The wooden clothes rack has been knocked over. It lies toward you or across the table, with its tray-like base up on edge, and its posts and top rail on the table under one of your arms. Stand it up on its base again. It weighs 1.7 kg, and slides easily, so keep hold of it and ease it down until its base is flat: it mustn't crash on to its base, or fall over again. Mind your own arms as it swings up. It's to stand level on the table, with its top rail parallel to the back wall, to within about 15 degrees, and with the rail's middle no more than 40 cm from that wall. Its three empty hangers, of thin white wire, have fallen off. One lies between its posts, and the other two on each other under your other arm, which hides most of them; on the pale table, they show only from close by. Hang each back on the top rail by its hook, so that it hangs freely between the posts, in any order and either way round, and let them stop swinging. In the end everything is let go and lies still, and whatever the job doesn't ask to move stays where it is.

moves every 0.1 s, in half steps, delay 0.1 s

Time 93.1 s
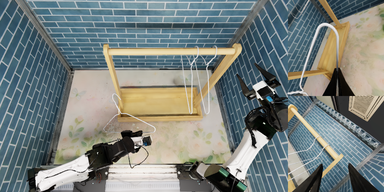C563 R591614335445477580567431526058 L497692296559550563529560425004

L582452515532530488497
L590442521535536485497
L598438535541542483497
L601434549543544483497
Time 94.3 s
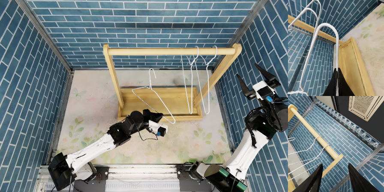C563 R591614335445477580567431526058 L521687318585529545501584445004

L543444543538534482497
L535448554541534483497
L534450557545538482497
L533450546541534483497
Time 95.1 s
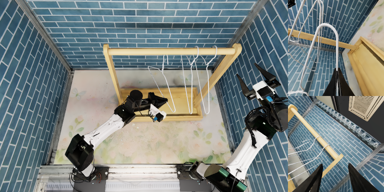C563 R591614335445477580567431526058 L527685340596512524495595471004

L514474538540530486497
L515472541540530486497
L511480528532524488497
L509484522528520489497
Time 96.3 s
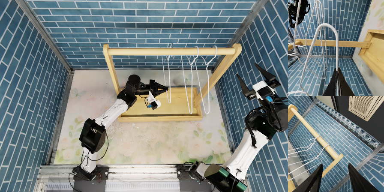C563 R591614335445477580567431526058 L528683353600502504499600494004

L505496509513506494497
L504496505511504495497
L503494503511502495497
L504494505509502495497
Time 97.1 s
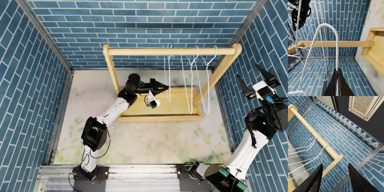C563 R591614335445477580567431526058 L529683353600500502500600499004

hold
hold
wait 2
L500490500
L500478500
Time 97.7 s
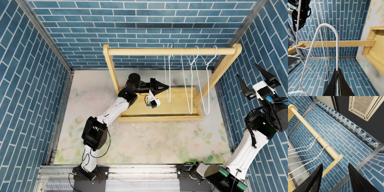C563 R591614335445477580567431526058 L529681354600499502501600500004

L498454501
L498434501496500501497
L498420499494502502497
L499418496492502502497
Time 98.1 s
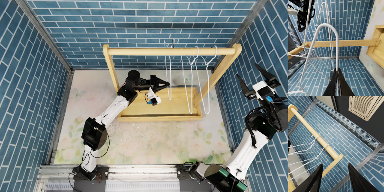C563 R591614335445477580567431526058 L529667354600496501504600505004

L499436490489502504497
L502458487483502507497
L504482480480500508497
L506484471481500508497
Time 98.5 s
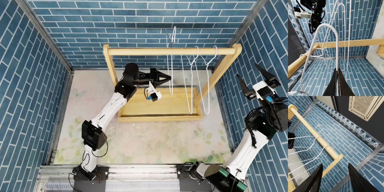C563 R591614335445477580567431526058 L528657353600496501504600505004

L506492458483500507497
L503480447487500506497
L500478433492500502497
L498474425
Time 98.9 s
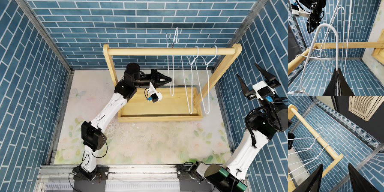C563 R591614335445477580567431526058 L529659349600499500501600499004

L495484428
L495492437
L497506449
L497518455
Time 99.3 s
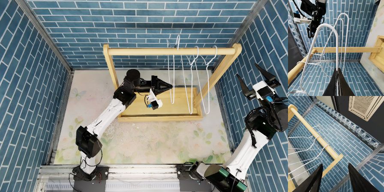C563 R591614335445477580567431526058 L529661340600500499500600498004

L498524465
L496524472501496496497
L496512480501494496497
L495504485499494496497
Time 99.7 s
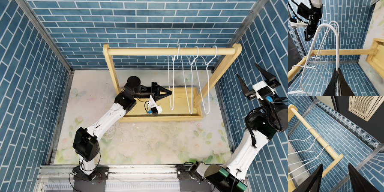C563 R591614335445477580567431526058 L530668337600500498500600500004

L494494487498494499497
L494492487496494499497
L494490487494496500540
L494490487494496500540
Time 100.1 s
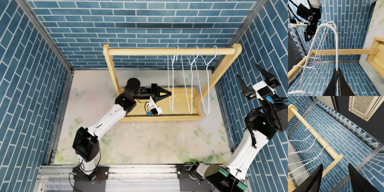C563 R591614335445477580567431526058 L530669337600499499501600501028

L493488485494496500537
L493488485496496499512
L496488487496498501506
L499488490
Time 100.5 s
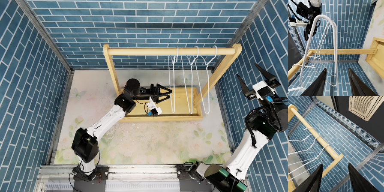C563 R591614335445477580567431526058 L529668336600498501502600499052

L500496494
hold
L492504500
L481500500
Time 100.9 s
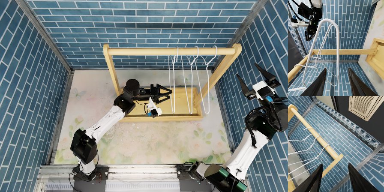C563 R591614335445477580567431526058 L529668335600499501501600498052

L456494494501500498500
L438488488
L420468476506498494500
L416444465511498488500
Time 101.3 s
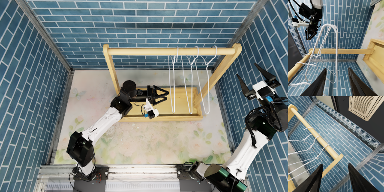C563 R591614335445477580567431526058 L520666333600499504501600497052

L430430448514500485500
L445422442516500485500
L461440455513502488500
L472462471510500491500
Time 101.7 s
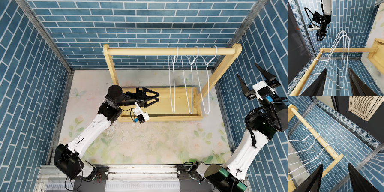C563 R591614335445477580567431526058 L511653323600491504509599505052

L486490490505500494500
L494508502
L497512509
L499508509
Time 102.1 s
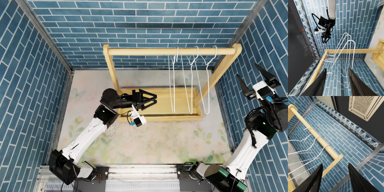C563 R591614335445477580567431526058 L510652322599489504510599505052

L499506509
L499508509
L499508509
L499510509
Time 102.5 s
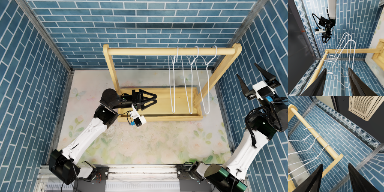C563 R591614335445477580567431526058 L509652322599489504511599506052

L500508506
L503508503
L503508503
L503508503
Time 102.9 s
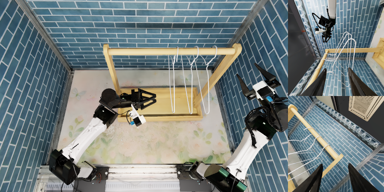C563 R591614335445477580567431526058 L509652323599489504511599507052

L503508503
L502506501
hold
hold
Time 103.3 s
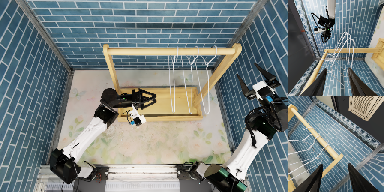C563 R591614335445477580567431526058 L509653323599489504511599506052

hold
hold
hold
hold
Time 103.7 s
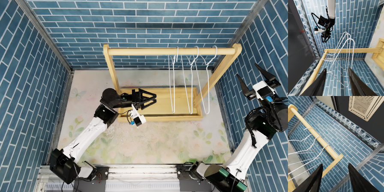C563 R591614335445477580567431526058 L509653323599489504511599506052

hold
hold
hold
hold
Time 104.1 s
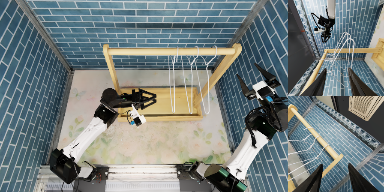C563 R591614335445477580567431526058 L509653323599489504511599506052

hold
hold
hold
hold
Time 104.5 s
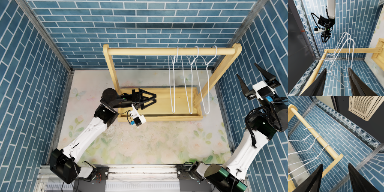C563 R591614335445477580567431526058 L509653323599489504511599506052

done
